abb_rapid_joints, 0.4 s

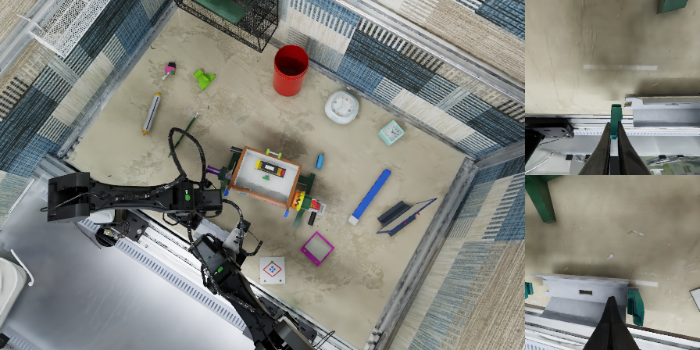R joints 76 86 43 -33 15 72, 109 -43 35, 30 17 -94, 6 -98 -16, 0. L joints -54 91 55 -62 12 -54, 107 102 56, -26 -1 -97, 3 -100 0, 8. Camera 163 -126 1189, 16 9 -98, 53 -85 0
T_ROB_R: MoveAbsJ [76.2,85.7,42.9,-32.9,14.6,72.3], vmax, fine, tool0;
T_ROB_R: g_MoveTo 0.0;
T_ROB_L: MoveAbsJ [-53.6,91.2,55.2,-61.9,12.1,-54.3], vmax, fine, tool0;
T_ROB_L: g_MoveTo 8.3;

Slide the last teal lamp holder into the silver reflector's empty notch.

T_ROB_R: MoveAbsJ [75.8,87.2,40.9,-28.9,13.7,71.2], vmax, fine, tool0;
T_ROB_L: MoveAbsJ [-54.3,92.5,53.2,-59.0,12.2,-55.6], vmax, fine, tool0;
T_ROB_L: g_MoveTo 0.0;
